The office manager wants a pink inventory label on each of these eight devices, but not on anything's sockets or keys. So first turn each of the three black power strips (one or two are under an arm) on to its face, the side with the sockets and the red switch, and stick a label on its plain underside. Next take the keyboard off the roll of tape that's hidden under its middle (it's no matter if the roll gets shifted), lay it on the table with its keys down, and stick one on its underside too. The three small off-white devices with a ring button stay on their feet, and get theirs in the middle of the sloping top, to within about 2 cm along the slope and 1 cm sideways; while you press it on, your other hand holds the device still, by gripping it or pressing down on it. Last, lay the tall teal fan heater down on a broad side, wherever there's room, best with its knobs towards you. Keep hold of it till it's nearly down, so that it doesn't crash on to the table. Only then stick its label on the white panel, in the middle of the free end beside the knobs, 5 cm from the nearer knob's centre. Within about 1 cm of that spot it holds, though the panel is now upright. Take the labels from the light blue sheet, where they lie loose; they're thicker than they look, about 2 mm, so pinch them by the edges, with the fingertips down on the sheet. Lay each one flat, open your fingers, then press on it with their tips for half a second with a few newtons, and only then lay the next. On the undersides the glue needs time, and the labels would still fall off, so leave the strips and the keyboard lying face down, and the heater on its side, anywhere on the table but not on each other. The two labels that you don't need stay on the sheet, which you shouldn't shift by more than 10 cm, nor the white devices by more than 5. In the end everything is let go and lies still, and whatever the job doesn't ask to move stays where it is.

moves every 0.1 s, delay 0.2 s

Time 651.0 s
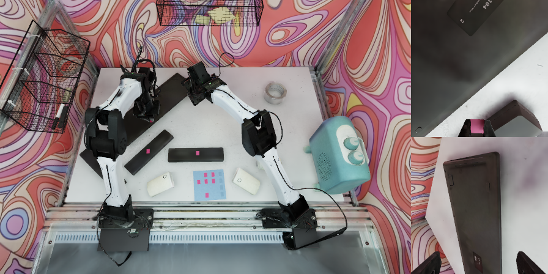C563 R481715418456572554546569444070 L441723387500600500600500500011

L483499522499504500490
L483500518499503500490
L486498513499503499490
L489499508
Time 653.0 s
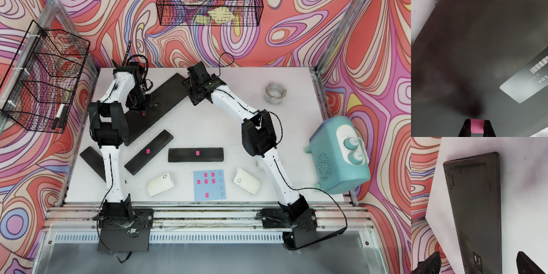C563 R481715418456572554546569444070 L431730399499600498600501497011

L501499499
hold
hold
L501502498
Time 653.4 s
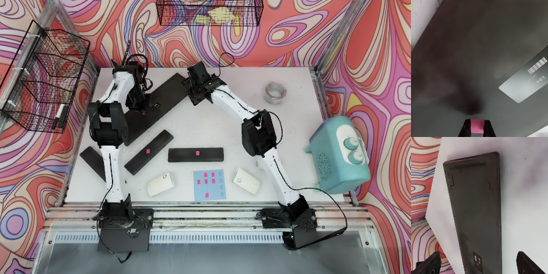C563 R481715418456572554546569444070 L431729399500600498600500496011

L501504497
L501505497
L501504497
hold
L501501499
L501502499
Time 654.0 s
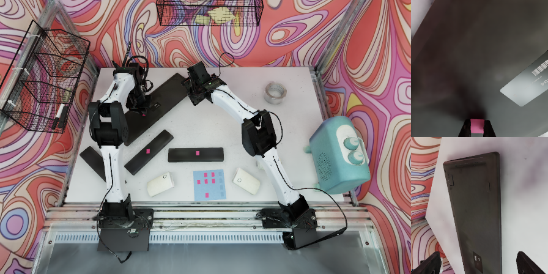C563 R481715418456572554546569444070 L431731399500600498600500496011

L501503498
L501504498
L501504498
L500500500
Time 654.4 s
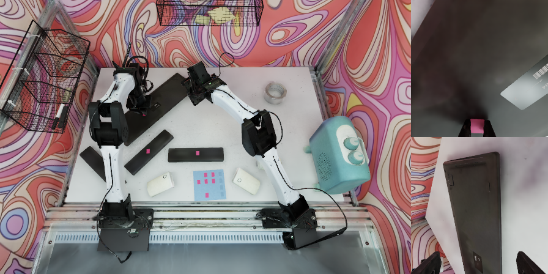C563 R481715418456572554546569444070 L431732399500600498600500496011

hold
L500499500
hold
L500499501500500500514
L500499501500500500511
L500499501500500500509
hold
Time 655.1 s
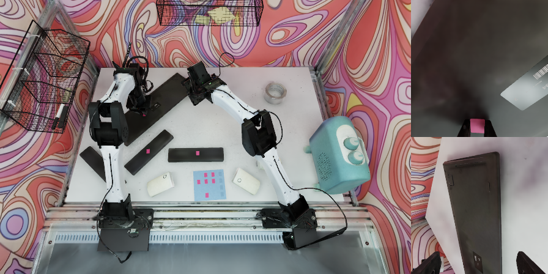C563 R481715418456572554546569444070 L431732399500600498600500496017

hold
hold
L500496499
L500491499
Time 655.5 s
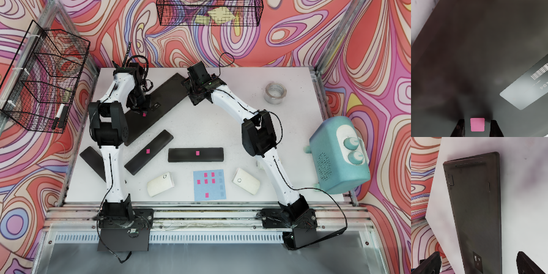C563 R481714418456572554546569444070 L431731400500600499600500496022

L500493499
L500497498
L500500497
L500500498
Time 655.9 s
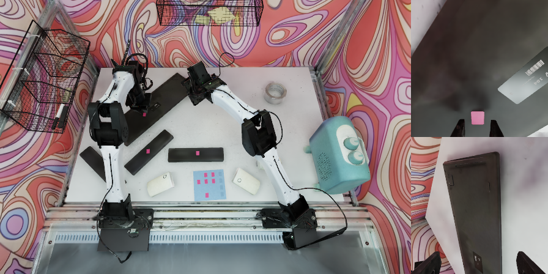C563 R481714418456572554546569444070 L431729400500600499600500496022

hold
hold
hold
hold
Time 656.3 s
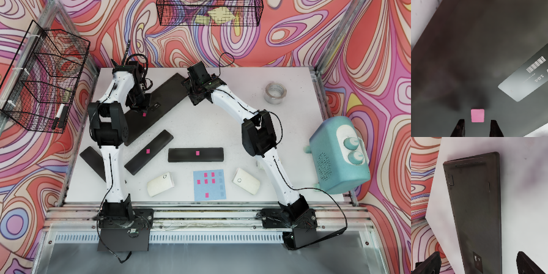C563 R481714418456572554546569444070 L431729399500600498600500496022

L500500500501500500479
L500502500500500500479
L500502500500500500493
hold
hold
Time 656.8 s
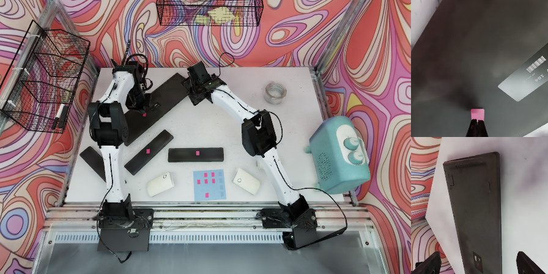C563 R481714418456572554546569444070 L431729399500600498600500496000

hold
L500509499
L500514498
L500517496
L500513498
L500511498
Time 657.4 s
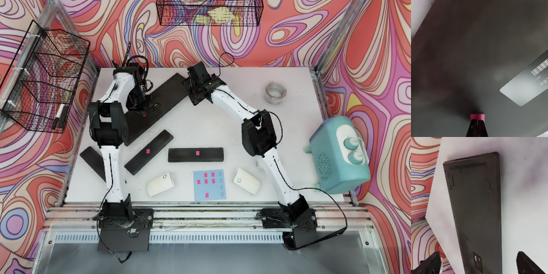C563 R481714418456572554546569444070 L431731399500600498600500496000

L500510498
L500510498
L500510498
L500510498
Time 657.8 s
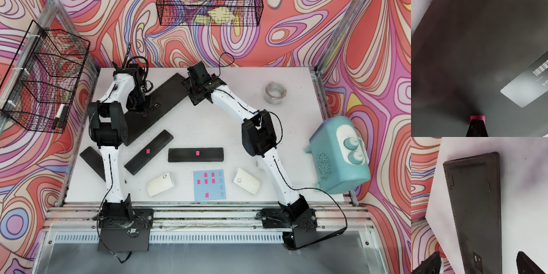C563 R481714418456572554546569444070 L431731399500600499600500496000

L500509498
L500509498
L500509498
L500509498
L500509498
L500509498
L500509498
L500509498
L500509498
L500509498
L500509498
L500500500500500500500
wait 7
R501499500 L501491500
R503498500 L501482499
R505497500500500498500 L508471492
R507496500 L514463483
R507494501 L514465480
R509493501501499498500 L520465473501499500524
R510492500501499497500 L525470467501498500524
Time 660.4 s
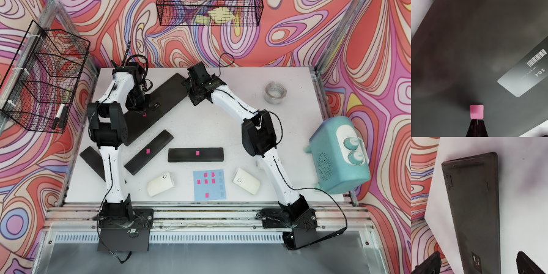C563 R481715418456572553546569444070 L432728397500600498600500496000

R509491499501499497500 L524476466500497500517
R509491499501499497500 L526477469501497500500
R509493498501499497500 L526478470502496500500
R510495498501499497500 L527480467502496500500
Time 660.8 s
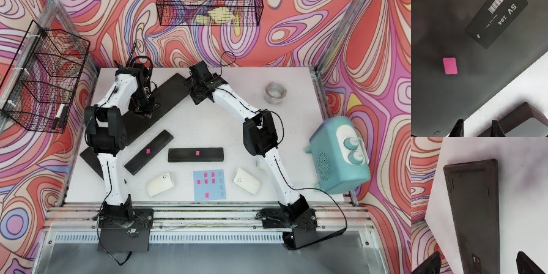C563 R483714418457572554547569445070 L439721388500600497600500495024

R510495499501499497500 L528479465503496500500
R509493501501499497500 L528479466503496500500
R509492501501499497500 L527479466503496500500
R508492500 L519483476503495500500
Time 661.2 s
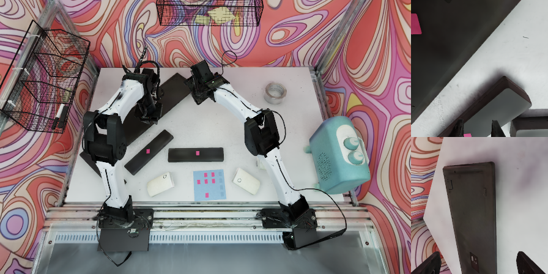C563 R485713418457573553548568445070 L448718377500600496600500495024

R507491500 L519485474502495500500
R507489500 L520485471502495500500
R508489500502499498500 L524484464502495501500
R507490500 L521484471502496500500
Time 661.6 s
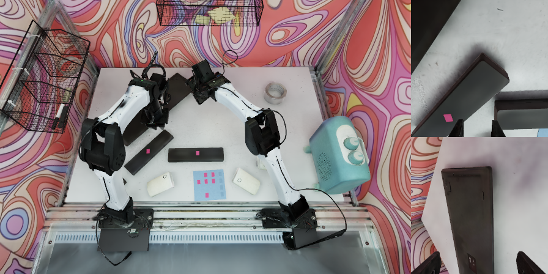C563 R486713418458574553549568445070 L455714368500600497600500496024

R508492499 L520487471502496500500
R508494499 L519492468501495501500
R509495499501499497500 L522495461500495501500
R508495500501499497500 L519493470501496501500
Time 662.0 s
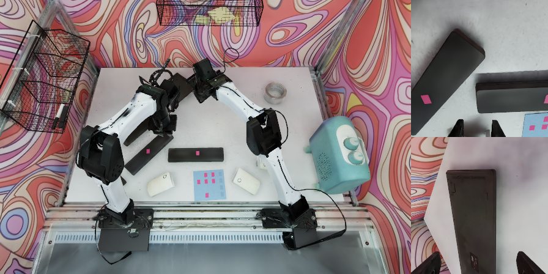C563 R487711418458573554550568446070 L463712359501600498600499496024

R508494500501499497500 L518496472502495500500
R508494499501499497500 L518501471502494500500
R509493499501499497500 L521506465502494500500
R509493499 L518502473502495500500
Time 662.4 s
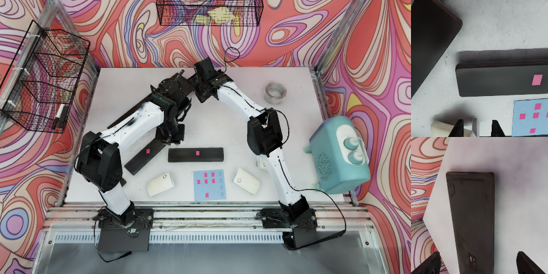C563 R489711418459573554551568447070 L470712349500600497600500496024

R509494499 L518503475503494500500
R509495499500499497500 L519505475503494499500
R509496499500499497500 L521509469502494500500
R508496498500499497500 L518505475503495500500
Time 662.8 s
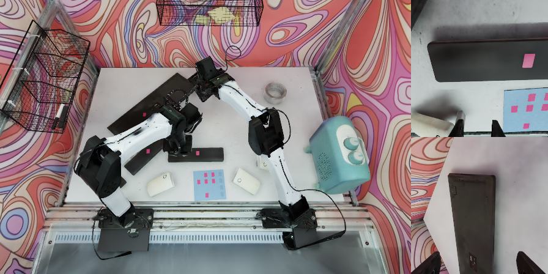C563 R490709418459573555552568448070 L477716339499600497600501497024

R508494499 L518505476503495499500
R508493498 L519507475503494499500
R509494498500499497500 L521510470502494500500
R508495498500499497500 L517506476502495500500
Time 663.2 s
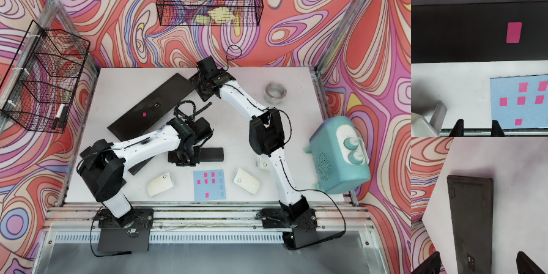C563 R491709419460574554553567448070 L484720330499600497600501497024

R508496498500499497500 L517508476502494500500
R509495498500499497500 L517512474501494501500
R509494498501499497500 L520517469501494501500
R509494498 L515515475501495502500
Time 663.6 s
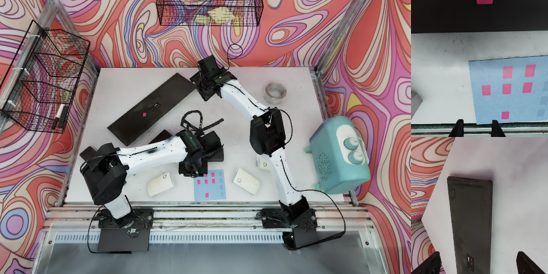C563 R492709419460574554554567448070 L491722322501600498600499498024

R509494498 L513516479501494502500
R508494499 L511516482501494502500
R508495499500499497500 L510517482501495502500
R507496499 L508515483501496502500
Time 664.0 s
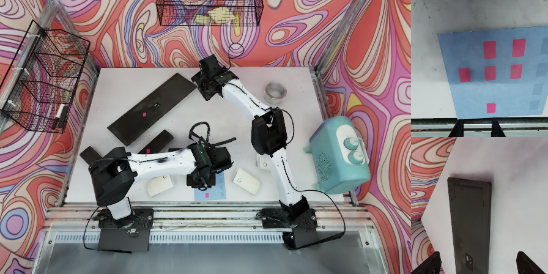C563 R494708418461574555554567449070 L498726313501600498600499499024

R507496499 L505512487501496502500
R506494500 L501512493501496502500
R506493500 L499512495501497502500
R506492500 L497512496501497502500
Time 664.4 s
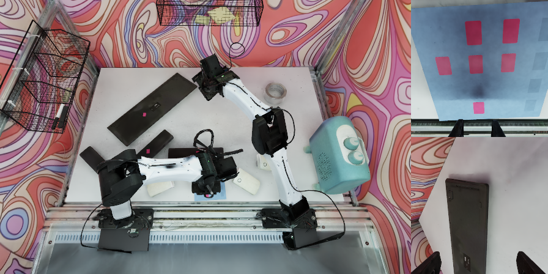C563 R495708418461575554556566449070 L502731308501600499600499501024

R506492500501499498500 L496512496501498502500
R505491499 L496512496501498502500
R505490499 L496512496501498503500
R505490499 L496511496501498503500
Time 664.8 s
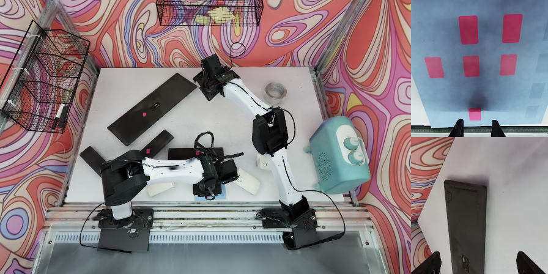C563 R496708418462575554556565449070 L502734307502600499600499502024

R505491499 L496508497501499503500
R504492499 L495505498
R504494499 L494503498
R504495499 L494503498
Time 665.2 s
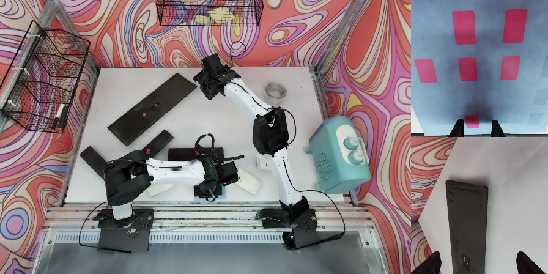C563 R496707418462575554556565449070 L503736307501600499600499502024

R504495499 L493503498501499503500
R503495499 L493502498501499503500
R502495500 L494502498501499503500
R501496500 L495501500
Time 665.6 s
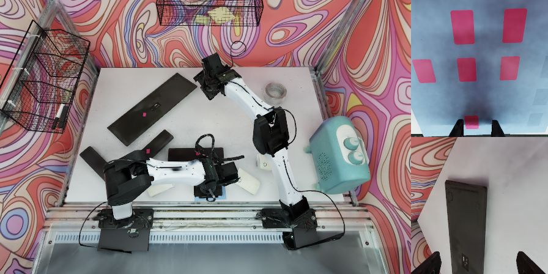C563 R497707418462575554557565449070 L503736307501600499600499502024

R500498501 L496501501
L496501501
R499499501 L496501501
R499499501 L497500500
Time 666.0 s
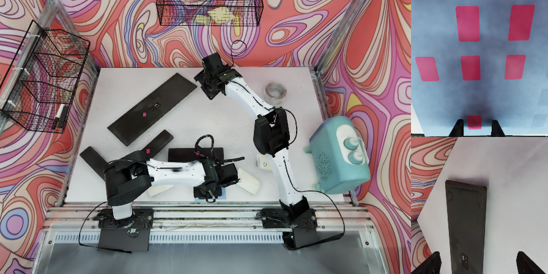C563 R497706418462576554558564450070 L502737306500600499600500503024

hold
hold
hold
hold
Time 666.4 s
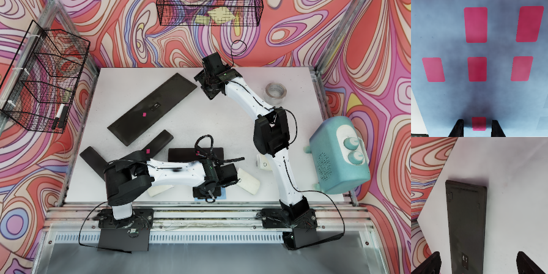C563 R497706418462576554558564450070 L501737306499600500600501503024

hold
L501502499
L500505498
L500507498
L502507499
L503506499
L503506499
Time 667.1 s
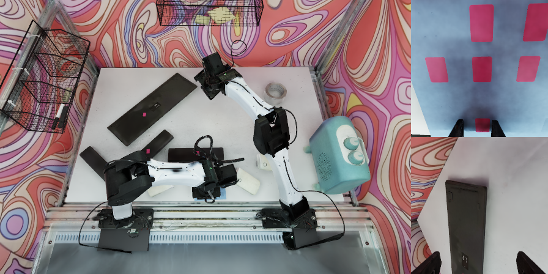C563 R497706418462576554558564450070 L501737306498600500600502503024

L503505499
L503505499
L503505499
L503504499
L503504499499500498491
L503503499499500498491
L501503499499500499495
L499503499
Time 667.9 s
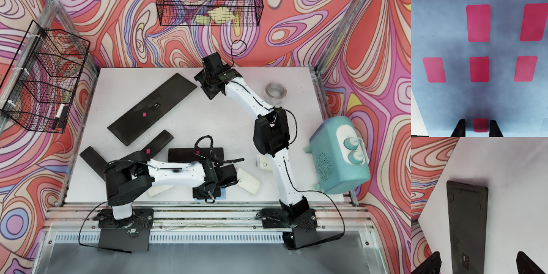C563 R497706418462575554557565450070 L501737306499600500600501503019

L499503499
L499503499
L499502499499500500484
L499502499499500500484
L499502498499500500490
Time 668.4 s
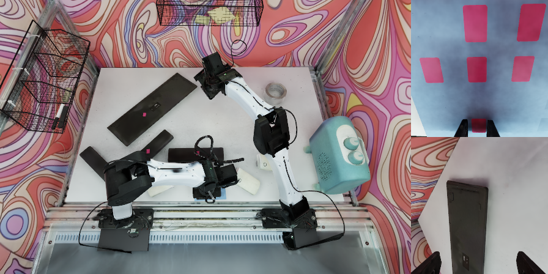C563 R497706418462575554557565450070 L502737306499600500600501503013

L499502498499500500490
L499502498499500500490
L499502498
L499501498
L499501498
L499500498
L500500500500500500490
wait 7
R501500496503497499516 L500496500
R501500491505494499516 L500492500
R502500482510488498509 L499485501
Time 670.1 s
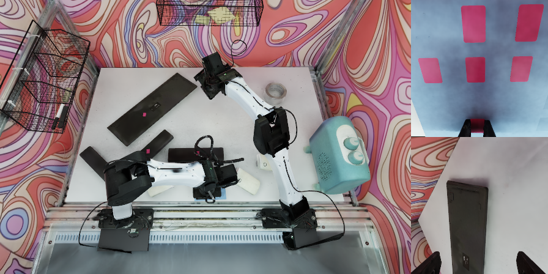C563 R497706418462575554557565450074 L502737306500600500600500503011

R501496478514482498500 L498479501
R498492477518478499500 L496472504499500499490
R495488479520476500500 L497466507500500497490
R494490478521475500500 L496462509500501494490
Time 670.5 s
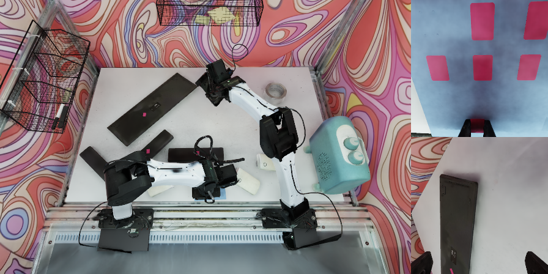C563 R500708412460573555563565459086 L500737306497600499600503503011

R493492477521475499500 L494462512499501494490
R493493475521474499500 L490465512498501494490
R494493475521474499500 L488467512497502494490
R494492474521474499500 L486469511497503493490
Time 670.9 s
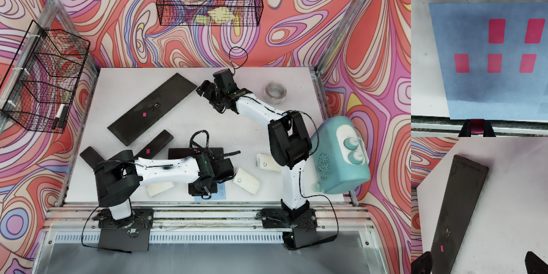C563 R501707404450565557571569484086 L497730308498600499600502505011

R494492472521474499500 L483470511497503492490
R495493472521474499500 L479473509497503492490
R496494471521474499500 L477475507496504493490
R497495471521474499500 L476476506496504493490
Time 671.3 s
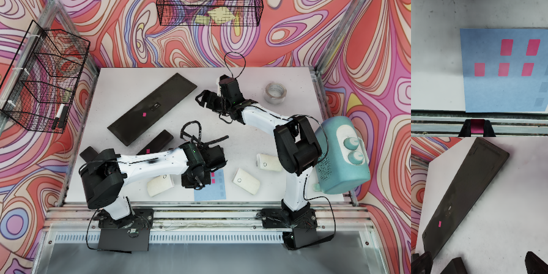C563 R500706395438557554573568512086 L492723313503600498600497506011

R497496470520473499500 L477476505497505492490
R497496468520473499500 L475477503497505492490
R497496467520473499500 L475478502498505491490
R497498465520473499500 L475479501498505491490
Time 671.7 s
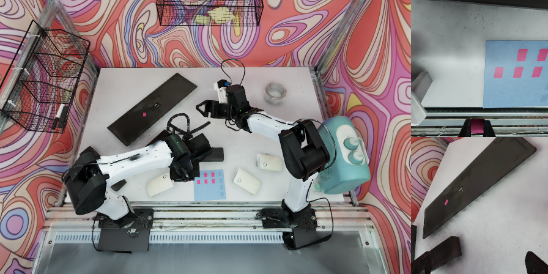C563 R501705388428550548568562539086 L484718317507600495600493507011

R497499464520473499500 L475481499499505490490
R494502460519473499500 L475483497500505489490
R491504456518473499500 L474485496501505489490
R486506452517473500500 L476487495502505489490
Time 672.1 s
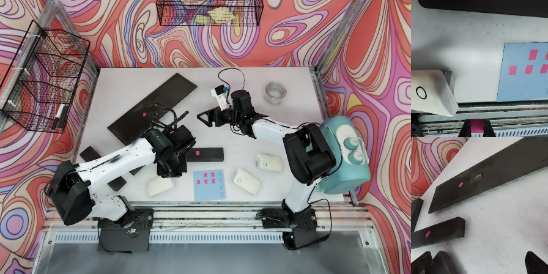C563 R500705379419544539558551563086 L474714319513599494599487507011

R482508449516474501500 L479489495503506488490
R481508453512478502500 L486491495503506490490
R480509453511478502500 L488494494503506490490
R481508454511479503500 L488495494504506489490
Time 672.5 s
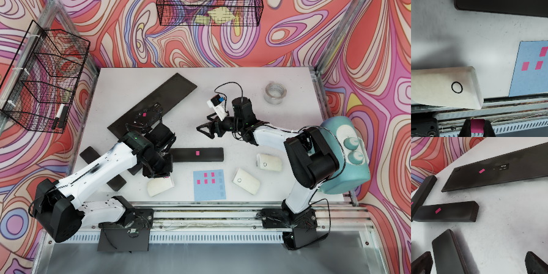C563 R498706368413540527544539581086 L465712319520598495598480507011

R482508456511480503500 L488496495505505490490
R481509452510480503500 L490495495506505489490
R481510451511479502500 L492496496507505489490
R483510454510480502500 L492498496507504490490
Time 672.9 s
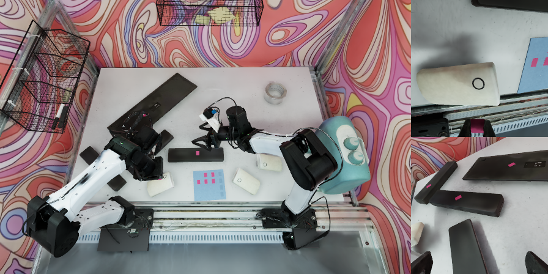C563 R492709357409537516529531591086 L459713317526597497596474506011

R484512453510480502500 L494499496508505490490
R484514452509480502500 L495499497508505490490
R486516454508481501500 L496499498508505490490
R486518452508480501500 L498501498509505491490
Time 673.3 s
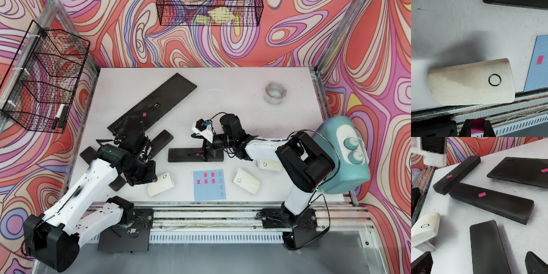C563 R485709346406534505512521597086 L454715315531595501595469506011

R486522451508480500500 L500503498509506491490
R488525453506481499500 L501503499509505491490
R488529456505482498500 L504502503509505492490
R491529462504485498500 L507500506509505493490
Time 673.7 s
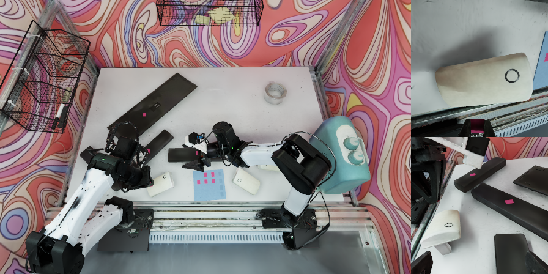C563 R479710334406532493496509599086 L450718313535593503593465504011

R492529466503486498500 L509498507509504493490
R494526469502488498500 L508497508508503494490
R496522475501490499500 L508495509508503494490
R497521480500492499500 L508495509507502494490
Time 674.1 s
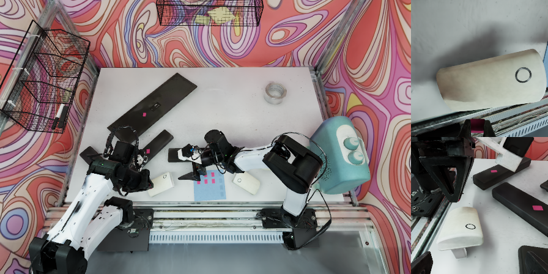C563 R474714326407534483483503599086 L450721311538593505593462502011

R498522484500494499500 L508495509507502494490
R498523485499495498500 L508495508507502495490
R498522486498495498500 L509494508507502495490
R498522487498495498500 L509494509506502495490
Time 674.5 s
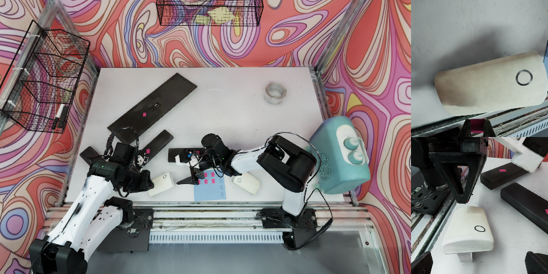C563 R472717322408534480479500598086 L450722312538592506592461501011

R498522488498496498500 L508495508506501495490
R498520488499496498500 L508494508506501495490
R499516489499496498500 L508494507505501495490
R500513491499497498500 L508492508505501495490
